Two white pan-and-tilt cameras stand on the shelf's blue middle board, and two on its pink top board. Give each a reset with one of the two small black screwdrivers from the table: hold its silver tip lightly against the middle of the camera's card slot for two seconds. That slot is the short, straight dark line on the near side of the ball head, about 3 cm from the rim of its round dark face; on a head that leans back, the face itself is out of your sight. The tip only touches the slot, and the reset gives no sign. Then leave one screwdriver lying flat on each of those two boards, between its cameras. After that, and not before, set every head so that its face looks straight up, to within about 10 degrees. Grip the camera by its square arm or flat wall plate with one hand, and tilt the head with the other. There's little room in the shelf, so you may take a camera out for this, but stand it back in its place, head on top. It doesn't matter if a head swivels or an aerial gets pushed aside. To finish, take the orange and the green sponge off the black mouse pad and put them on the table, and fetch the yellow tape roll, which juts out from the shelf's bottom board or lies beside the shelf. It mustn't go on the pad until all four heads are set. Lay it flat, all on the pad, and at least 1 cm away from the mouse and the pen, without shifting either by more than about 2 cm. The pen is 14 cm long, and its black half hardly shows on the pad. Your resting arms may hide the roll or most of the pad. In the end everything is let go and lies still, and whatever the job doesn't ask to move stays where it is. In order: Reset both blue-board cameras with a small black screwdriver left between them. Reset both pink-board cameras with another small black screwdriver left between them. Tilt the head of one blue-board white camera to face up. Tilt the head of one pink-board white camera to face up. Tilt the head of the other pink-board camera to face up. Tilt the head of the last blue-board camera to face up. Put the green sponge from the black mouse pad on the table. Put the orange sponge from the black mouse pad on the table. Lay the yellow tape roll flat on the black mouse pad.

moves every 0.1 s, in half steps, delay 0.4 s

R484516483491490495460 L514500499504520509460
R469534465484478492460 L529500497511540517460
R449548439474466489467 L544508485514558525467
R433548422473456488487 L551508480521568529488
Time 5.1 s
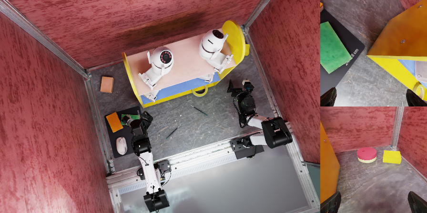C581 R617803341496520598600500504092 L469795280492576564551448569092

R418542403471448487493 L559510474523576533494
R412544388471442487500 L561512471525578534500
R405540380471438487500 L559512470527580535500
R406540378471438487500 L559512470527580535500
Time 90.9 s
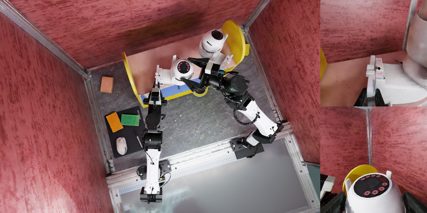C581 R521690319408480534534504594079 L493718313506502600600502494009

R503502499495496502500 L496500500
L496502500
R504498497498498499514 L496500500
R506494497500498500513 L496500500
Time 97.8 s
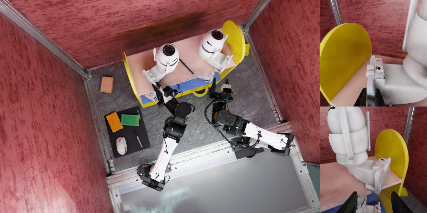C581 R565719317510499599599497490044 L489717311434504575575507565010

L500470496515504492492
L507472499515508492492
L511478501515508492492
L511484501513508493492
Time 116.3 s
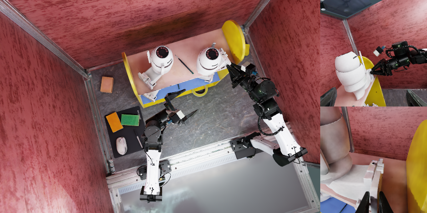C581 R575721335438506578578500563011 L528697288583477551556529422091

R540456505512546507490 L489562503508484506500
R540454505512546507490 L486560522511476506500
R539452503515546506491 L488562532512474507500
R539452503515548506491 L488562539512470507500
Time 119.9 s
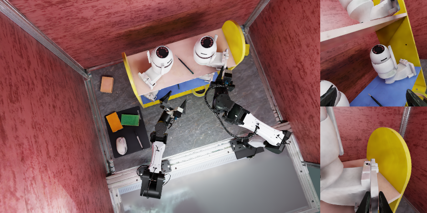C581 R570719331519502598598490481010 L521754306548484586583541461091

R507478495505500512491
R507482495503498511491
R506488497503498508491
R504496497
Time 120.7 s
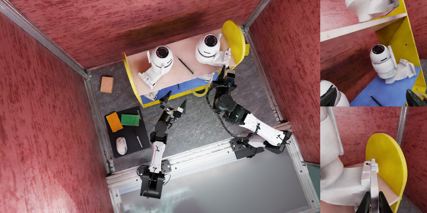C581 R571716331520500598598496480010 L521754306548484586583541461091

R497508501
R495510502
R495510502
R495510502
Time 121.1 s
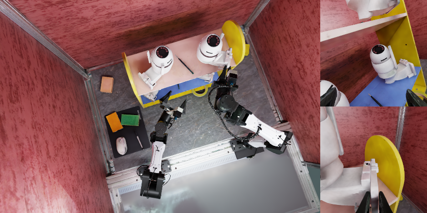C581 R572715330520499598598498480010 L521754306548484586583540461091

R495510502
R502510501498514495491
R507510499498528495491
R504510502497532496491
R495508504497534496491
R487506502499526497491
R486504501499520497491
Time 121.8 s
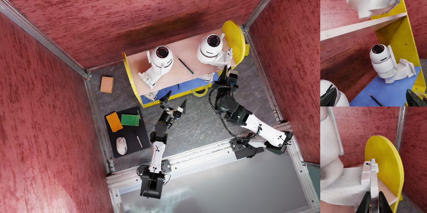C581 R572715330522499598598498478010 L521754306548485586583540461091

R489504499497514496491
R491502500499510497491
R495504497498508495491
R494510499497506494491
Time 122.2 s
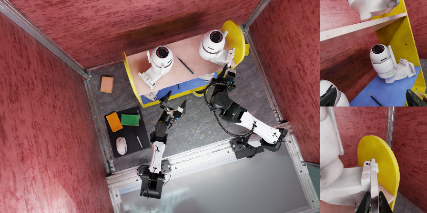C581 R572715331534499594594498466010 L521754306548485586583540461091

R492510498497504494491
R491510500497504494491
R491510500497504494491
R493508501498502495491
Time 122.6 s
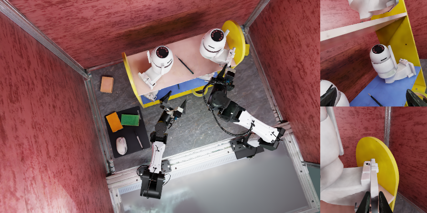C581 R572714331537499593593500463010 L521754306548485586583540461091

R497504501
hold
hold
hold
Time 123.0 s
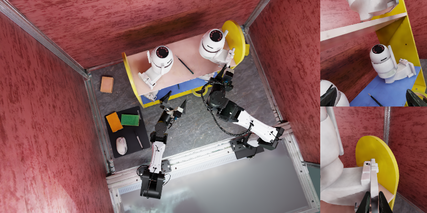C581 R571715331538499592592498462010 L521754306548485586583540461091

hold
hold
hold
hold
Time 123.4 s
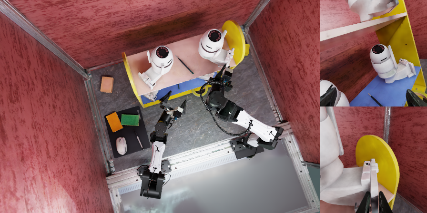C581 R571715331539499592592497461010 L521754306548485586583540461091

hold
R501504498
R501512498502500505491
R501518498
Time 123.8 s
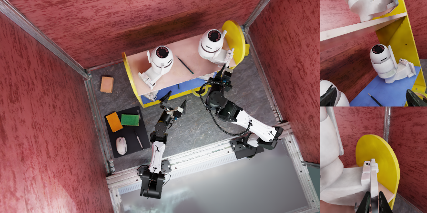C581 R571716331539499592592496461010 L521754306548485586583540461091

R504518497502500505491
R504518497
R506518497503500504491
R507508495
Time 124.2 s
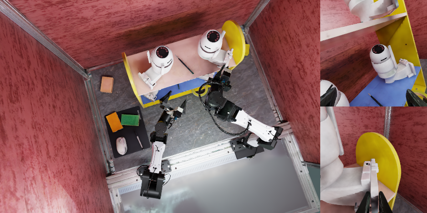C581 R570717331539499592592495461010 L521754306548485586583540461091

R507504495
R504500497
R504502497
R504502497
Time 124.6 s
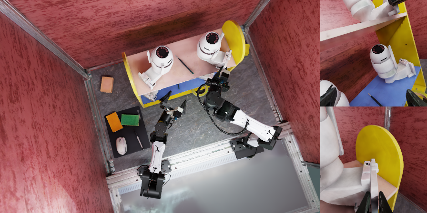C581 R570721331539499592592498461010 L521754306548485586583540461091

R504500497
R504500497497500496529
R504500497497500496529
R504502497497500496522
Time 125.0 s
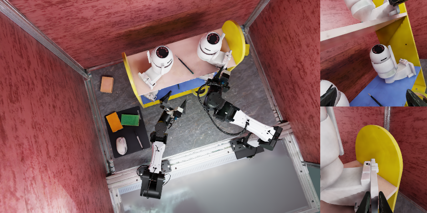C581 R570721331539498592592498461010 L521754306548485586583540461091

R497508501496500491500
R494514503494500490500
R491516504493498487500
R491514504494498490500
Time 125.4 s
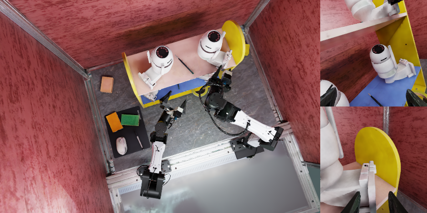C581 R571720331539498592592502461037 L521754306548485586583540461091

R491510504497498494500
R491506504
R491504504
R491504504
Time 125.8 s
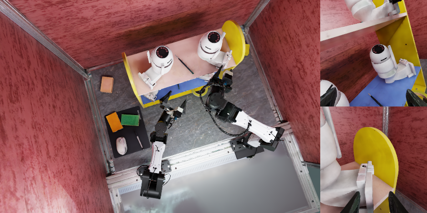C581 R572720330540499592592499460037 L521754306548485586583540461091

R493504505
R494504503
hold
hold
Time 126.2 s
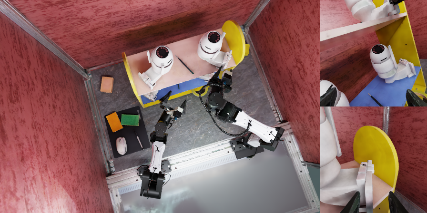C581 R572721330540499592592497460037 L521754306548485586583540461091

hold
hold
R490496485501492503500
R481496472501482503500
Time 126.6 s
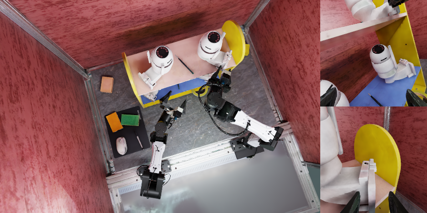C581 R571722331539499592592496461037 L521754306548485586583540461091

R476496460502474505500
R483498455502468505500
R497506451502468510500
R500516448502468513500
R492550446499472515500
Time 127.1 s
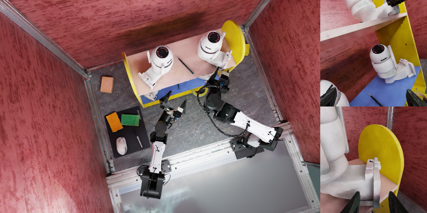C581 R568722329534499594594496466037 L521754306548485586583540461091

R483580446495474513500
R469608452493478514500
R463624458491480513500
R471628473491482513507
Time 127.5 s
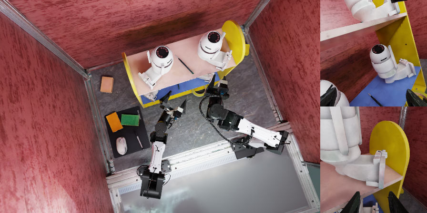C581 R565725321518500598598497482037 L521754306548485586583540461091

R481632488491482513507
R502632510490486511500
R515628524491488509500
R529610535493492510500
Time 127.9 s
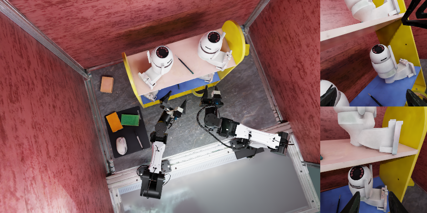C581 R559742313504505600600498496038 L521754306548485586583540461091

R540598544494496508500
R536576539495496509500
R530564534496496507500
R524552528497498505500
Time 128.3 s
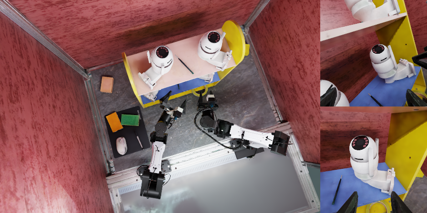C581 R558764313496511599600497504043 L521754306548485586583540461091

R522546523497498501500
R524540519
R526538516498502499500
R521528511
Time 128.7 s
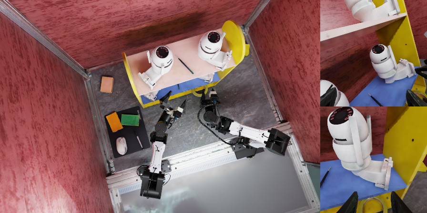C581 R564777319495515599600498505043 L521754306548485586583540461091

R515518506
R514510503
R514510503
R514510503
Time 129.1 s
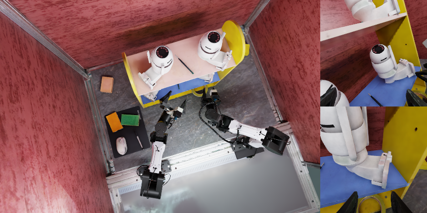C581 R566783322494517598600497506043 L521754306548485586583540461091

R517510502
R514510503
R510504503
R504498500
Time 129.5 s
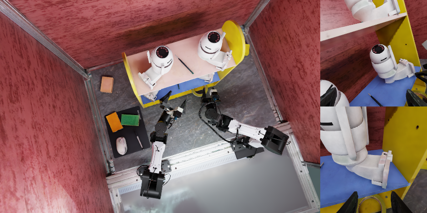C581 R566783322494517598600498506043 L521754306548485586583540461091

hold
hold
hold
R515504506499516497500
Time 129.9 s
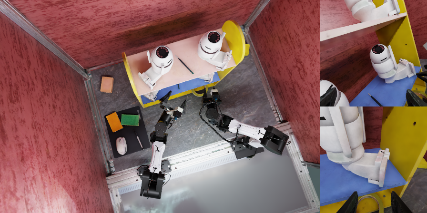C581 R568785322495517598600497505043 L521754306548485586583540461091

R529510513497530496500
R525508525499538497500
R514500534501540498500
R505492541502534501500
R500488543503528504500
